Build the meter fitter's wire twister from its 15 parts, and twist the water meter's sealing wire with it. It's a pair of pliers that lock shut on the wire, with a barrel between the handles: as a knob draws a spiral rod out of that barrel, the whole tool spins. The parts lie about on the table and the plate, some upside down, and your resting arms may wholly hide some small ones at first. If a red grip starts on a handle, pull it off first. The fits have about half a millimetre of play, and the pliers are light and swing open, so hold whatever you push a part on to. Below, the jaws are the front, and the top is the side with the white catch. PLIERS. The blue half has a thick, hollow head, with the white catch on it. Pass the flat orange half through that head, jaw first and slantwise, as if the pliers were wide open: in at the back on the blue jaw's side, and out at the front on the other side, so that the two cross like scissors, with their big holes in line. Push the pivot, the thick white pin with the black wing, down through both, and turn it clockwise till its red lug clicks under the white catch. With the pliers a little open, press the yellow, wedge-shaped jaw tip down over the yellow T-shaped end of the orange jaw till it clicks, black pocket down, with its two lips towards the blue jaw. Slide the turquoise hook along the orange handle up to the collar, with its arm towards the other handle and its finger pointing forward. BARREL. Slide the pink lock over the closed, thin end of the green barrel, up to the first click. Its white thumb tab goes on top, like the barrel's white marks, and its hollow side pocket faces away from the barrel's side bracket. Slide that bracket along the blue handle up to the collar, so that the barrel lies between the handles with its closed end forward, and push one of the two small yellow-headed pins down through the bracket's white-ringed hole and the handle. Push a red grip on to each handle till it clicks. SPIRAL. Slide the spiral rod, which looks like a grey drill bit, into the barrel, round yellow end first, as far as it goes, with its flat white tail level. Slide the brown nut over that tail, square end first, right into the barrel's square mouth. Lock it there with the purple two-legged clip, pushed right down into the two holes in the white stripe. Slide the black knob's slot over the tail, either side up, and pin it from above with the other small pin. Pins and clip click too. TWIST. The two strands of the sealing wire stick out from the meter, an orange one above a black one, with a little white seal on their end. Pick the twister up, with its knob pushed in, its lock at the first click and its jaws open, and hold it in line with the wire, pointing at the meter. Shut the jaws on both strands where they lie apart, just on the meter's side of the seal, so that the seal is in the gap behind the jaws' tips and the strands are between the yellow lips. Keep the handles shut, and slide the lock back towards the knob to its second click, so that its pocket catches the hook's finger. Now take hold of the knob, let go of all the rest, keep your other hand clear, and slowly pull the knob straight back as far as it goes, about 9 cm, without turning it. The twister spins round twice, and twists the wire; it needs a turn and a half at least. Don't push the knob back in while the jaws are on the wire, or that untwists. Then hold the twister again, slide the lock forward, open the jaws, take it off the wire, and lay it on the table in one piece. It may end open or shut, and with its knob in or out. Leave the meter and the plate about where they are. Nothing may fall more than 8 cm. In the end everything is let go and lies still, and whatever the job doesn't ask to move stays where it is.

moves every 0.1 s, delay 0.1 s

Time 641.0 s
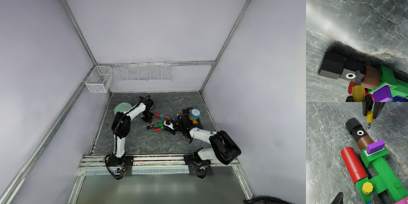C552 R525708337418552523525498597029 L492707350524595479569499572012

L505493481495501496490
L504492484495501497490
L503493489496500498490
L500497493497500499490
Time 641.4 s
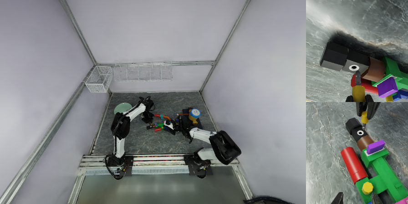C552 R525708337418552523525498597029 L493706346527593476570499572012

L499499496
L499500498
hold
hold
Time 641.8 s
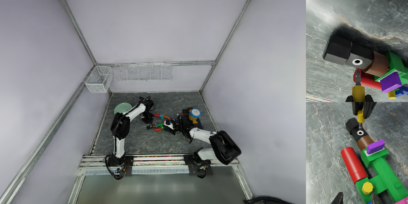C552 R525708337418552523525498597029 L493705345527593474570500572012

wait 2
L499503502501500502490
L499505503502500503490
L499506502503500504490
L500508502503500504490
L500507503503500503490
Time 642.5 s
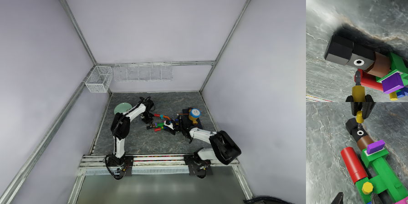C552 R525708337418552523525498597029 L493706344525593474570501572012

L500504505503500502490
L500503506503500501490
L500503506503500501490
L500503506503500501490
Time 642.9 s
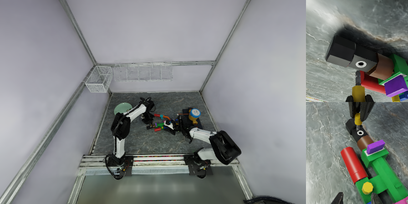C552 R525708337418552523525498597029 L493707344525593474570501572012

L500503505503500501490
L500502504
L500502503
hold
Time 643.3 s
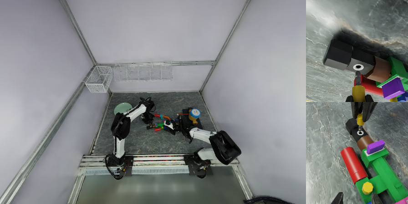C552 R525708337418552523525498597029 L493707345524594476570500572012

hold
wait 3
L500503499
L500505499499500501490
L500507499
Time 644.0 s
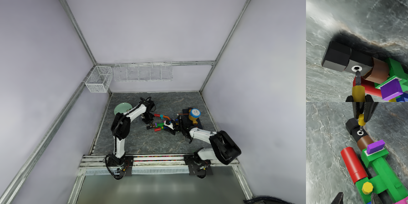C552 R525708337418552523525498597029 L493707345524594477570500572012

L500509500
L500511500
L499513499
L499511499
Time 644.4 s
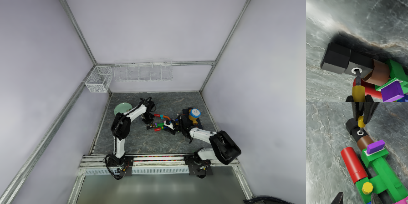C552 R525708337418552523525498597029 L493709345524595477570500572012

L499509499
L500507500
L500506500
L500506500
L500506500
L500505500
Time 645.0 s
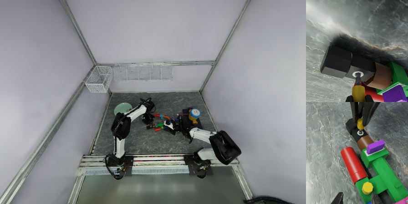C552 R525708337418552523525498597029 L493710345523594477570500572012

L500503500
hold
hold
hold
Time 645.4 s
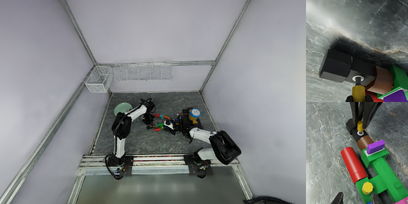C552 R525708337418552523525498597029 L493711345523594476570501572012

L500500499500500500514
L500500499500500500514
L500500499500500500512
hold
hold
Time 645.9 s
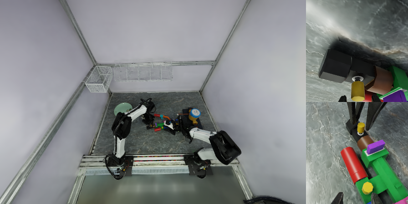C552 R525708337418552523525498597029 L493711345523594477570501572024

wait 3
L499496500
L499494499
L500490499
L500486499
L501485499
L503485501
L504486502
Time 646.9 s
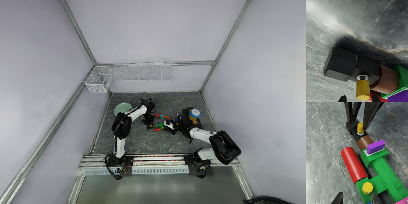C552 R525708337418552523525498597029 L493710344522594475570503572024

L503487503
L502488503
L502488504
L502488504
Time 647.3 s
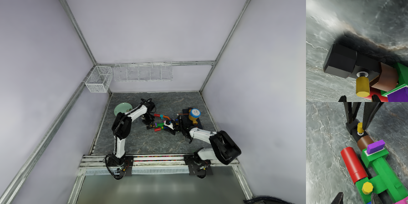C552 R525708337418552523525498597029 L493710344522594475570503572024

L502490503
L501493501
L500495500
L501495501
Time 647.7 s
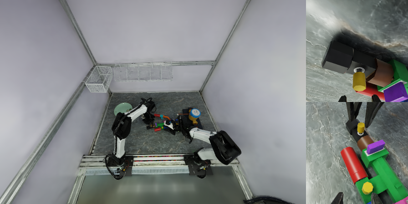C552 R525708337418552523525498597029 L494708344522594475570502572024

L501496501
L501498501
hold
hold
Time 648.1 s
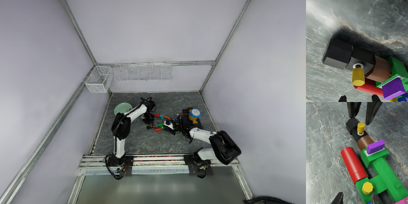C552 R525708337418552523525498597029 L494707345523594476570501572024

hold
L500501500500500500476
L500501500500500500476
L500501500500500500492
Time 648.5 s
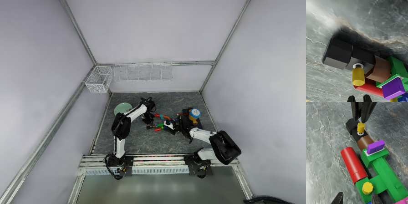C552 R525708337418552523525498597029 L494707345523594476570501572000

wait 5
L501503501
L501506502
L501510501
L500514501
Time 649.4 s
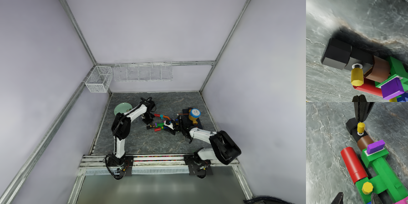C552 R525708337418552523525498597029 L494707345523595477570500572000

L498517499
L496519497498500503500
L494520497498500504500
L493521498498500505500
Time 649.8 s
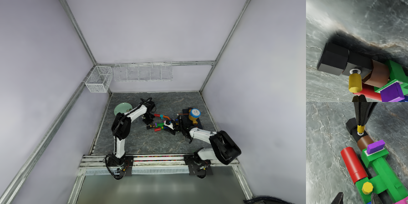C552 R525708337418552523525498597029 L494709345524595478570499572000

L492523497497500505500
L492524497497501505500
L493523497496501505500
L493523496496501505500
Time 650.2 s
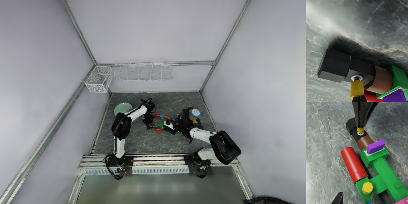C552 R525708337418552523525498597029 L494711345522595478570500572000

L493521496496500505500
L493519496496500505500
L495515496496500503500
L497511496496500502500
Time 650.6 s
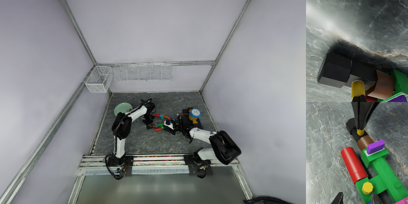C552 R525708337418552523525498597029 L493712345522595478570501572000

L499506496497500501500
L501501496497500499500
L501495496497500499500
L501490496497500499500
L501488498
L502487500499500499500
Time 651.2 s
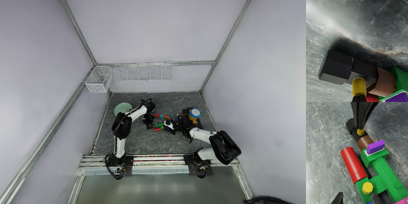C552 R525708337418552523525498597029 L494711345522595477570501572000

L501491499
L500494498
L500495497
L500495498
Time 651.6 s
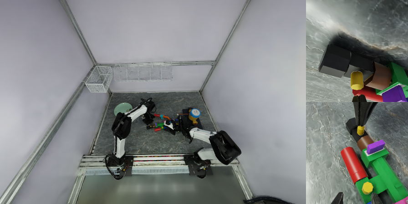C552 R525708337418552523525498597029 L494710345522595477570501572000

L501495499
L501496499
L501496499
L500498499
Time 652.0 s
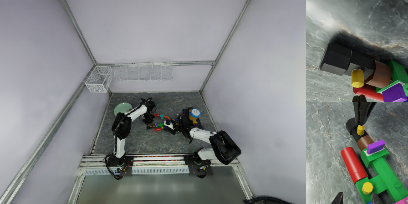C552 R525708337418552523525498597029 L494709345523595476570501572000

hold
hold
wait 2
R502502499499497497500 L499494500501501500500
R505504498498494493500 L498487499501502500500
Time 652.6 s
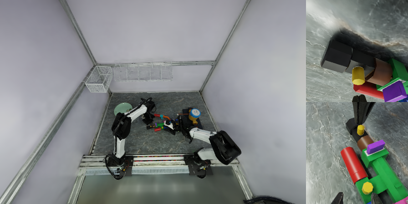C552 R525708337418552522525498597029 L494708345523594476570501572000

R507501503497490490500 L496482499505508500500
R509497506497488488500 L495479499509513500500
R510497507496485486500 L493483497513518500500
R511499503496484485500 L492487497516521501500
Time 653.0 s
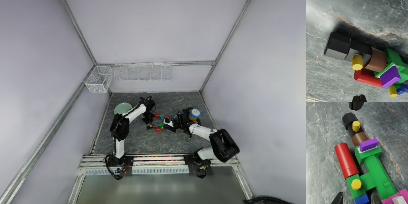C552 R526705342422560518517493598029 L494701344523595481575495566000

R513504502495482483500 L491492496517522501500
R514508501494482482500 L491498495517523502500
R516510503494482481500 L493500497517523503500
R518512503494482479500 L495500499518523503500
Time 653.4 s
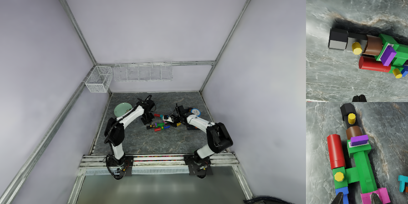C552 R528704349430571506500492600029 L492696341522597491587485547000

R519512504494483479500 L496499500518523503500
R519511505495483479500 L497499500519523503500
R517510503495486482500 L498499501519523503500
R515508501495489485500 L500500502520523503500
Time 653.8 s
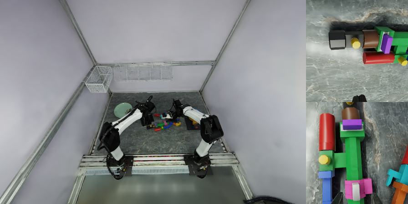C552 R530705356443582497483492598029 L492692338521598501595479525000

R513507495494493490500 L501500504520523504500
R510506492494497494500 L503499504520523504500
R508505490494499496500 L505499505521522504500
R507504491495500496500 L506500506521522503500
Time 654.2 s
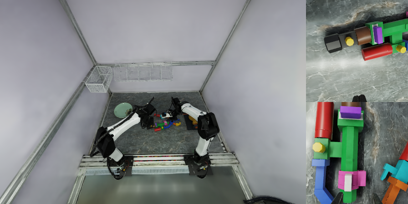C552 R531705357447585494477493597029 L493690335521597512598478500000

R506504492495500496500 L508499507522522503500
R506504492495500497500 L510499509522522503500
R505504492495500497500 L513498509523521503500
R504503494496500497500 L514498510523521503500
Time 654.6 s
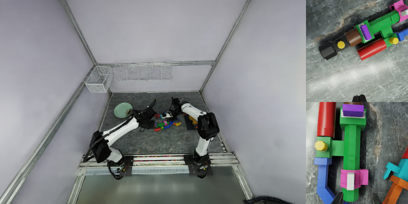C552 R532706356448585493477494597029 L495688333524594523595482475000

R503503496497500498500 L516497510523520503500
R502502498 L518496512524520502500
L520495512525520502500
L522495512525519502500
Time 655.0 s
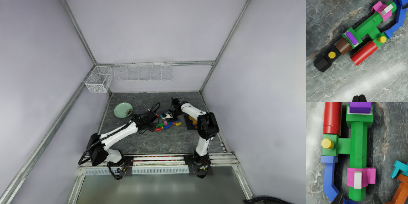C552 R533707355450586490477498597029 L499687331529590533587490452000

L525493512526519501500
L527492513526518501500
L528491513527517500500
L530490513527517500500
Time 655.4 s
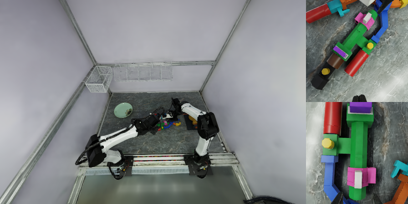C552 R533707355450586490477498597029 L505686330535584542576502434000

L533489512528516499500
L535487511528516499500
L537487511529515499500
L538487511529514499500
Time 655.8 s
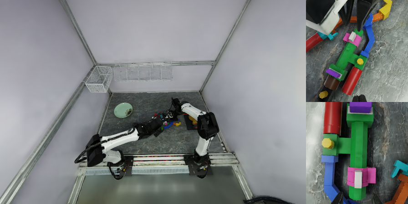C552 R533707355450586490477498597029 L514684329543574551561517423000

L540490510529513500500
L541493509529512500500
L542494507529511501500
L540494506528510500500
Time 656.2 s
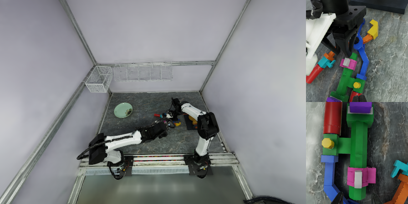C552 R533707355450586490477498597029 L526683327552562559545539419000

L530493508523506499500
L525494507520504498500
L523495507518503498500
L523498504517503498500
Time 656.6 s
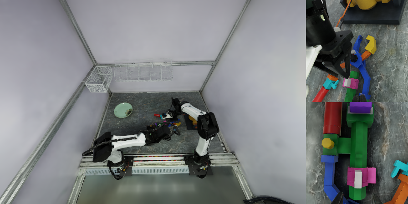C552 R533707355450586490477498597029 L532682326556554563538551422000

L520500504515502499500
L515500505513500498500
L512500505511499498500
L511501504509499498500
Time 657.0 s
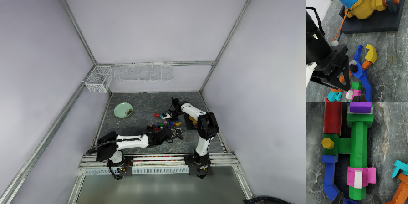C552 R533707355450586490477498597029 L537682325558549565533559426000

L510504503508499498500
L510506503507499498500
L509505503507499498500
L507505504506498498500
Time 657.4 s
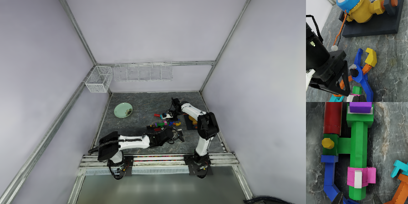C552 R533707355450586490477498597029 L539683324559548565530562427000

L505503505505498497500
L504503505504497497500
L503503505504497497500
L503503505504497497500
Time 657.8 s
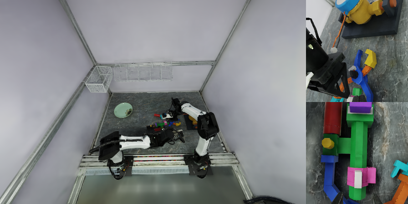C552 R533707355450586490477498597029 L540683324559547565530563428000

L503503505504497497500
L503502505503498497500
L503497504502499496500
L504493503502499495500
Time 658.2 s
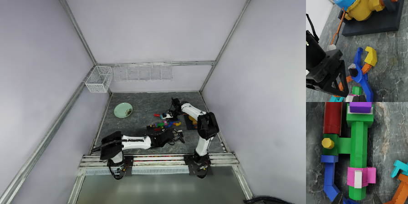C552 R533707355450586490477498597029 L539686325558546567530564430000

L503493502501499496500
L502496501
hold
hold
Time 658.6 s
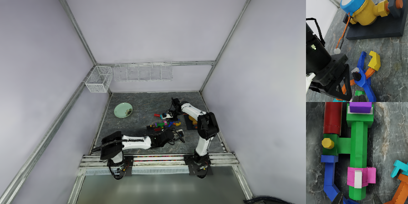C552 R533707355450586490477498597029 L540684325559543568533564431000

hold
R497504501500500499494
R495508502500501499494
R492513501500501498500
R490517501
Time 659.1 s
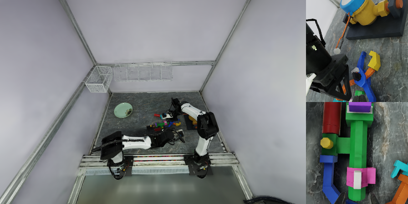C552 R533708356450586491478498597024 L540684325559543568533564431000

R491516498
R492515495
R497513493498500497500
R499510493498500497500
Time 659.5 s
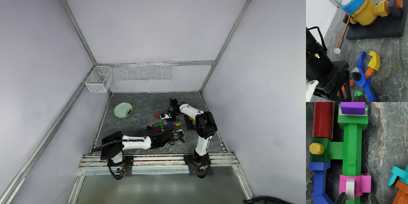C552 R530710357450586492477496597024 L540684325559543568534564431000

R500509494498500498476
R500507494498500498476
R500507495499500498491
R500507497
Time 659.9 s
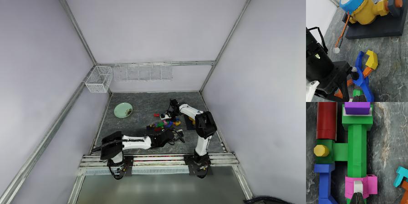C552 R530711356450586491477497597000 L540685325559544568533564431000

R500507496
R501507495
R499505495
R497504495499501498500
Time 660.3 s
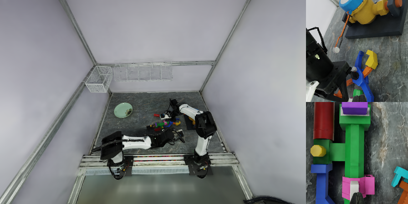C552 R530711356450586491478497597000 L540685325558544568533564431000

R489504493
R482503492
R477504491
R477504491
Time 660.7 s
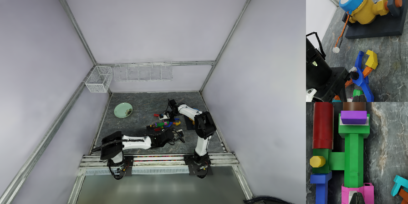C552 R525711355451587491477497597000 L540685325558544568533564431000

R485503495498502499500
R487500498
R487498500
R487498500
